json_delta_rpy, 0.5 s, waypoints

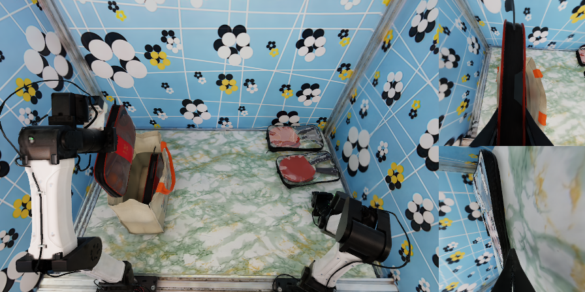R 356 -418 24, 85 0 -53, -53 3 -85, 0. L 326 317 409, 65 3 -76, 5 -100 1, 28. Camera -101 -17 914, 63 1 -78, 2 -100 -1

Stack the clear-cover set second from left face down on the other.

{"right": {"position": {"x": 8.1, "y": 2.3, "z": -11.0}, "rotation": {"roll": -0.7, "pitch": 0.1, "yaw": 0.9}, "grip": 0.01}, "left": {"position": {"x": -0.2, "y": -0.2, "z": -0.2}, "grip": 0.00}}
